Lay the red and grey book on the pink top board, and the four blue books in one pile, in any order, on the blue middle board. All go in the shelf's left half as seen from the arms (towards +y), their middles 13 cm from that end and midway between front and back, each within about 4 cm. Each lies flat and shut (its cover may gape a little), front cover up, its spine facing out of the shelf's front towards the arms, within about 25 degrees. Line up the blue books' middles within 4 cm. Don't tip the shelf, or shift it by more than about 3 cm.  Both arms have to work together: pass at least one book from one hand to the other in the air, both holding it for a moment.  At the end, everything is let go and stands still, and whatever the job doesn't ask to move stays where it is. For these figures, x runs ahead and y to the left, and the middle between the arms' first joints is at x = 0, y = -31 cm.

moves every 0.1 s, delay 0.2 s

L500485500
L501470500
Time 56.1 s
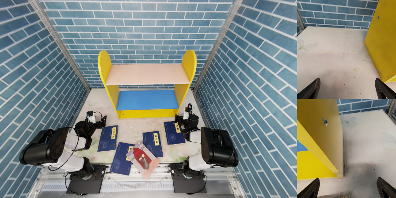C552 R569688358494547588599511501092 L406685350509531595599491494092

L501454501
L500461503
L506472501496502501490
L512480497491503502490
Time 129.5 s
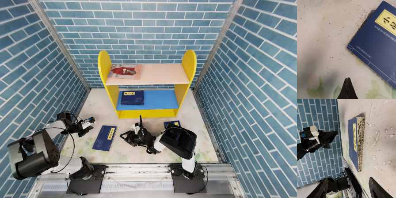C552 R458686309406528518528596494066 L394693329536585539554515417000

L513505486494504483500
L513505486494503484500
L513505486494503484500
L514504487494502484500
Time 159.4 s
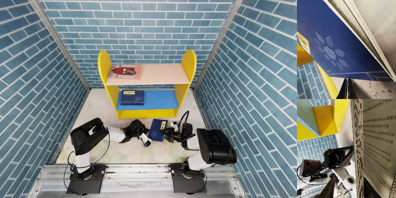C552 R526691321410529534522595478039 L502704332564565540445576466006

R505499513511503498483 L477472499501504497507
R505498513511503498491 L484472498502504496505
R506499513511503498482 L497469499505509490515
R506500513511503498482 L513466499507516483515
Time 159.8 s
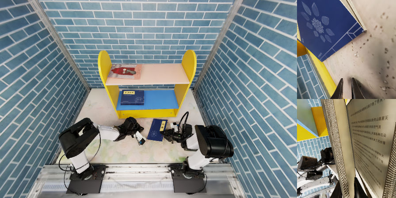C552 R526693321411529534522595478018 L490703333558571540441571461014

R506494513511502498495 L519463499508520478520
R505488512511502498500 L522456503510522474513
R506474508511499497500 L525452503512523472518
R507464503511495496500 L526452500513525472512
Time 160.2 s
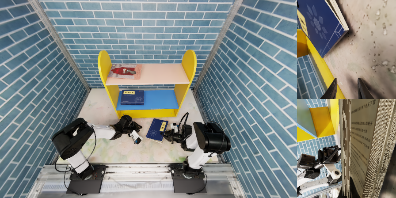C552 R526695321411529535522595477002 L487700333566567534443574464037

R508457495510490495498 L525454498512525473515
R507462487506485496498 L524454498512524474509
R504477482500486497498 L522456499513520477505
R502484476498486499498 L522455501513518478508
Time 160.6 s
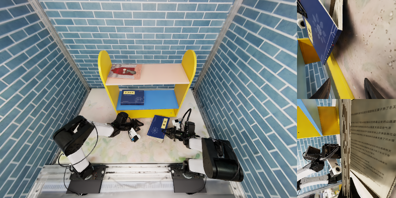C552 R528684322411530534527595487002 L489695334581553524453584473058

R501485476499487499498 L519457501513517480508
R502480482502488500498 L517460502512515481505
R502479488504490501498 L515462501512513483500
R502483491504492501498 L513465500512512484500
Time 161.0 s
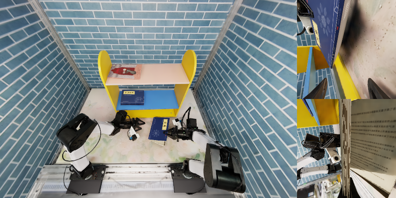C552 R529679316409536521533593486002 L492690335590541515462590480068

R501487495505494501498 L512468500511510486500
R501491500505496502498 L511467501511511486506
R502494505506498501498 L511466501510512485506
R503496508506499501498 L511465501511513484500
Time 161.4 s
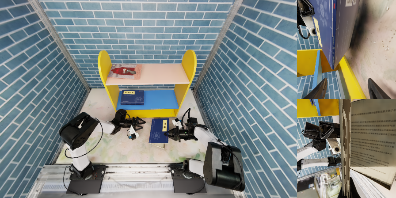C552 R529675312408536513535593488002 L494687335593534511467593485069

R503495511506500501498 L511465500511513483500
R503495512506501501498 L510468498510512485500
R503496511506501501498 L508470498509509488500
R502497508505501501498 L507472498508507490500
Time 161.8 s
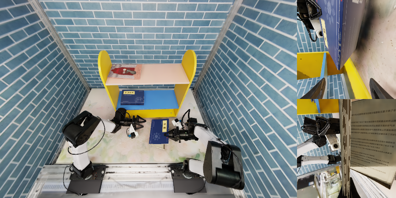C552 R529675311407536512535593489002 L495685336596527505474596489074

R501497506504500501498 L506474498508506491500
R500497504 L505475499508505492500
R499498502 L505476499508505492500
L505479500507504493500
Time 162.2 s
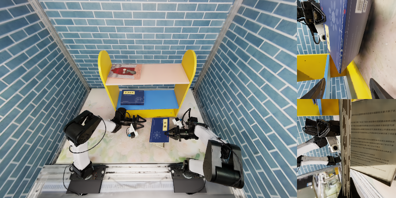C552 R530674313408536514535593492002 L496683335597523502477597491074

L504483501506503494500
L502488501504501496500
L501493500503500498500
L500498500
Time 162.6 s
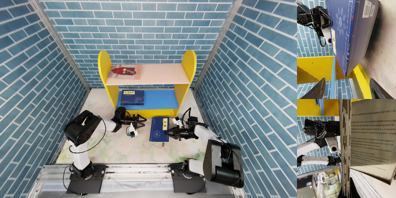C552 R530674314407535514534594494002 L497679335598518499482598496074

hold
hold
hold
hold
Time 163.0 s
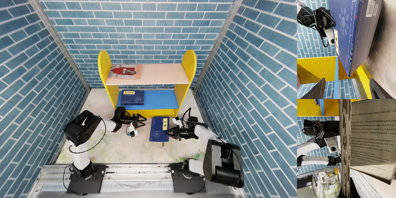C552 R530674314407535514534594494002 L497677335599516499484599499074

L511504502500499499500
L523507505500498498500
L533511509499496496500
L540515510499495495500
L540514511499494495500
L539511513500493494500
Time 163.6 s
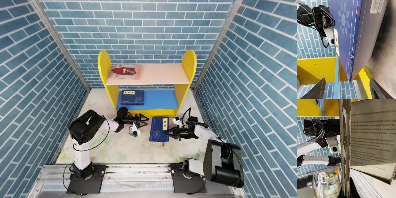C552 R530674314407535514534594493002 L503679336599514500486599499074

L527505512500494495460
L515503510500495497460
L505502507500496498463
L504501505501498499484
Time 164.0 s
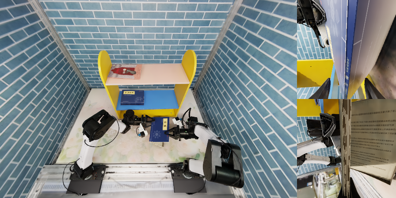C552 R530674314407534514534594493002 L513682338599510503490599498046

R501502499 L504500505501498498492
L503503504
L503504504
L502503503
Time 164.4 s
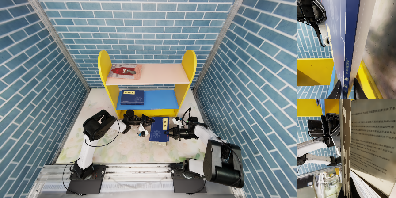C552 R530673314407534515533594493002 L514682339600508504492600498020

R501501499499500500520 L502503502500499501480
R501500499499500500520 L502502502500498501480
R509499498500500500515 L501502502500499501490
R515496498 L498511499498499504495
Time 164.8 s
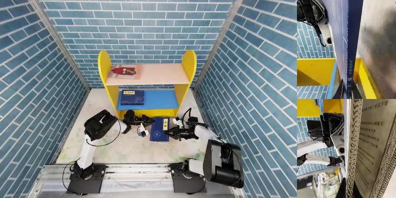C552 R531674314408535515535594492014 L515680339600506504494600499007

R528496497 L497510499497498504500
R537495496 L496508499498499504500
R532496493502497500500 L496506497498500504496
R516489488499496492500 L496504495499502503496
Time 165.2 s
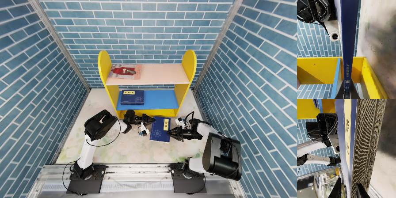C552 R537674314408534517533594491021 L515680341600505506495600499005

R501482485495497484500 L496501495
R493473488492501478505 L484490490500494502496
R491469493488507476505 L472479486500486502496
R488471497485512479507 L465469484501482501496
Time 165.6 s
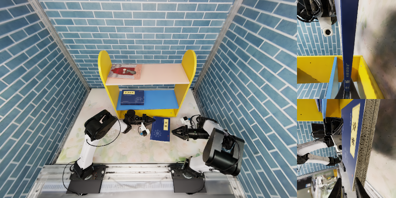C552 R542669313410539519539592495022 L515682341599509508492600496005

R486474501483517482500 L469456488504481499496
R488478505485519485500 L475458492505482497496
R486476509488521489500 L475467491503483499496
R484475513491523492500 L474474491501483500496
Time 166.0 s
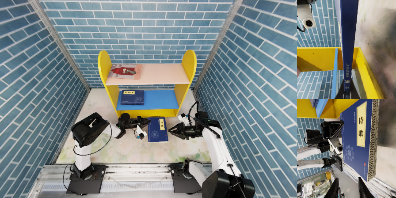C552 R535657309420557519556582489030 L505677337596513526489599493005

R481472516494523494500 L473474491500483500496
R489478519498521496500 L480477493501488499496
R488475523501522498508 L480478492500488499496
R484472524502522499508 L478481491500486500496
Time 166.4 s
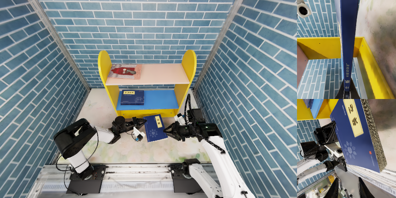C552 R526650306426564519560576476030 L498670334590513543489599493005

R475464523505521500505 L473479487499484500496
R483466526507520501500 L480480490500488499496
R483464528508523503505 L479480492500488499496
R481462528508524503500 L476484493499486500496
